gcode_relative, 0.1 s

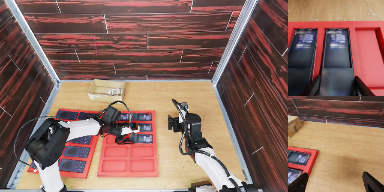R 347 -247 158, 89 15 -42, 17 -99 0, 88. L 284 -6 40, -2 -70 -71, -100 1 2, 53. Camera -109 -79 879, 63 1 -77, 0 -100 -1

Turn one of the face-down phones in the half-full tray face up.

T1 G91 G1 X0.1 Y0.6 Z0.2 A-0.1 B0.0 C0.2 S88.6
T2 G91 G1 X-0.7 Y1.6 Z17.6 A-1.9 B-0.7 C1.5 S12.4
